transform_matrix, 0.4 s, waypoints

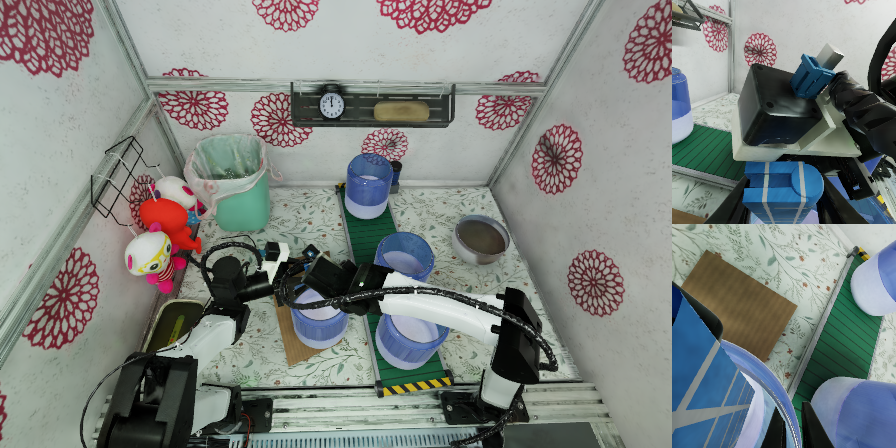R 276 45 186, 67 9 -74, 55 -73 41, 10. L 260 113 235, 27 -96 -1, -95 -27 17, 45. Camera -113 80 888, 62 -4 -78, -4 -100 2
right matrix: 0.503 0.546 0.670 0.276 0.679 -0.729 0.085 0.045 0.535 0.412 -0.737 0.186; gripper: 0.010
left matrix: 0.161 -0.950 0.269 0.260 0.038 -0.266 -0.963 0.113 0.986 0.165 -0.007 0.235; gripper: 0.045

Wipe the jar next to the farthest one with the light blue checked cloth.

right matrix: 0.524 0.541 0.658 0.275 0.684 -0.728 0.055 0.040 0.508 0.421 -0.751 0.179; gripper: 0.000
left matrix: 0.183 -0.926 0.331 0.215 0.074 -0.322 -0.944 0.143 0.980 0.197 0.010 0.267; gripper: 0.000
